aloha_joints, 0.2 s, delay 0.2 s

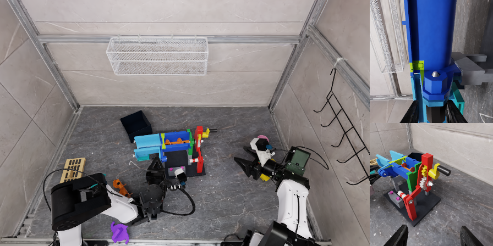R joints -30 65 39 -23 -71 -48, 287 -287 217, 65 72 -25, 74 -67 0, 60. L joints -65 110 33 71 -67 85, 295 38 139, 100 5 -4, -4 -2 -100, 33. Camera -115 -77 873, 65 1 -76, 1 -100 0
[-1.136, 1.919, 0.581, 1.242, -1.172, 1.477, 0.35, -0.520, 1.135, 0.677, -0.410, -1.239, -0.841, 0.64]

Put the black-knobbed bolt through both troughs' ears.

[-1.157, 1.911, 0.567, 1.226, -1.245, 1.473, 0.34, -0.520, 1.135, 0.677, -0.410, -1.239, -0.841, 0.64]
